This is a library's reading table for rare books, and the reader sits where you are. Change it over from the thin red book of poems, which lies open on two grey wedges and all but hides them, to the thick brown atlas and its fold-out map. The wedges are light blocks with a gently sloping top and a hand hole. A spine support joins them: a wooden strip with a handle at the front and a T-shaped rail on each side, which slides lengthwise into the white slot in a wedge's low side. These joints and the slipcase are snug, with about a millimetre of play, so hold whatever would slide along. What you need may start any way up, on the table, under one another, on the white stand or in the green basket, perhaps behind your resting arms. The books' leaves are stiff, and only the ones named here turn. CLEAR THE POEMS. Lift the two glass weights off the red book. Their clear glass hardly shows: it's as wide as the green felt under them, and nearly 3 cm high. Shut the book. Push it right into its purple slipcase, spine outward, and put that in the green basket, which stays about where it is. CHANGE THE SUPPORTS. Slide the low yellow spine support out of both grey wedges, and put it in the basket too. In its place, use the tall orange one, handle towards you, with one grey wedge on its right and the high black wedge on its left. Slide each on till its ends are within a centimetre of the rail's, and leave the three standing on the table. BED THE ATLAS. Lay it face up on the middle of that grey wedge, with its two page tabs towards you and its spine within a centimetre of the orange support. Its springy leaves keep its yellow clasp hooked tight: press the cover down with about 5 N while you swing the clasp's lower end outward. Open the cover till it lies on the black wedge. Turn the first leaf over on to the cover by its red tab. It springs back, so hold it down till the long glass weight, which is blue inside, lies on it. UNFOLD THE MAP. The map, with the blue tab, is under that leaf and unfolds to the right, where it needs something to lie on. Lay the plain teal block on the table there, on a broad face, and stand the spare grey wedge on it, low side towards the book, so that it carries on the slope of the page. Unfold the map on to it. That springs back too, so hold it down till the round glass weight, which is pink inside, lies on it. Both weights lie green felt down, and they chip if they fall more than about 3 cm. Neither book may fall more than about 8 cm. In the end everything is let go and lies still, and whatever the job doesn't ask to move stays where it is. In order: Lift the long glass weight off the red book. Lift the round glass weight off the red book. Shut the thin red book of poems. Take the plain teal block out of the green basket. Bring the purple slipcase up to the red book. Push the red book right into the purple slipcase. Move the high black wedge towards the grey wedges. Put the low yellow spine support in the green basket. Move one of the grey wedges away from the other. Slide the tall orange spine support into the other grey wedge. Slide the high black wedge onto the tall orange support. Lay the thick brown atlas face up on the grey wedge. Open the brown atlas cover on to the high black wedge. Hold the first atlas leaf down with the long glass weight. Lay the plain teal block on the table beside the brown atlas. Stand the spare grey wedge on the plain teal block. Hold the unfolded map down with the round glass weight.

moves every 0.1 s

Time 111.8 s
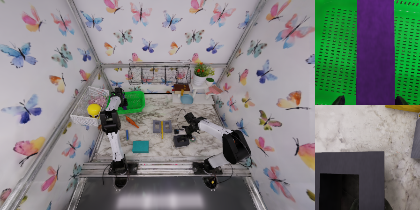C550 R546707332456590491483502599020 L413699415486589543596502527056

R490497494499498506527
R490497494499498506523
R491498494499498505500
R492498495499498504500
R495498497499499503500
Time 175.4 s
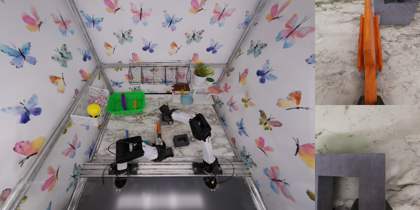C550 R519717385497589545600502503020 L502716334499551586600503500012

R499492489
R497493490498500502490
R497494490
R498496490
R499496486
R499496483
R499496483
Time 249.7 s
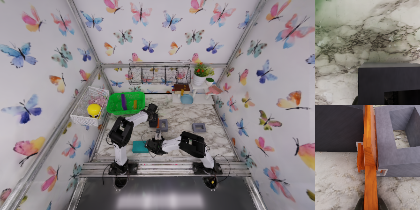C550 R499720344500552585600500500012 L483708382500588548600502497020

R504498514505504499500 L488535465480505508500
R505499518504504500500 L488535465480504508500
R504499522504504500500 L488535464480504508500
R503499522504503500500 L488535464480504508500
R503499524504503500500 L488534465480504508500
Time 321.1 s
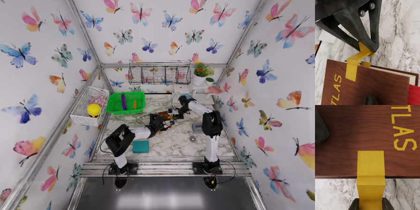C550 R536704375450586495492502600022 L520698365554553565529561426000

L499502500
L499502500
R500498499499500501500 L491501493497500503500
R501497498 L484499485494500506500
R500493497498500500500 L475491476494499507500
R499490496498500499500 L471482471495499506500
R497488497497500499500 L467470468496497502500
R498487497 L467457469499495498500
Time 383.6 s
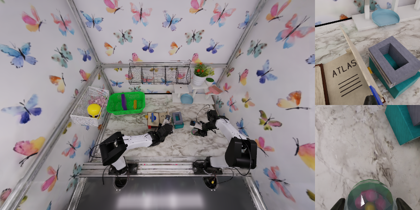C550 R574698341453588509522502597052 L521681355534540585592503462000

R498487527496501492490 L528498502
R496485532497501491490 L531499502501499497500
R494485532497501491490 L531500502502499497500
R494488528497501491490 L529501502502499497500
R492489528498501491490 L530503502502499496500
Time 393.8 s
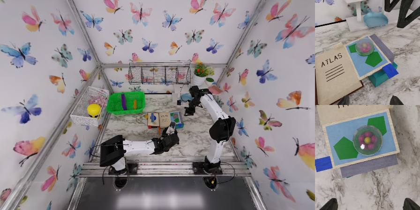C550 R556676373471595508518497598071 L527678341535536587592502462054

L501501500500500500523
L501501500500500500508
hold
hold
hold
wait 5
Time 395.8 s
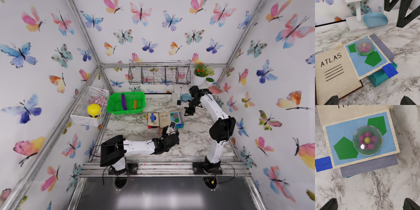C550 R556676373471595508518497598071 L528678341535536587592502462069

hold
hold
hold
hold
hold
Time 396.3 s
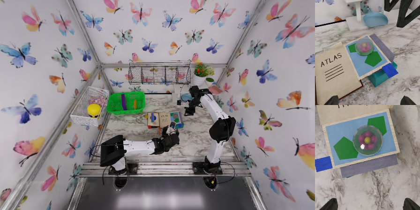C550 R556676373471595508518497598071 L528678341535536587592502462069

done
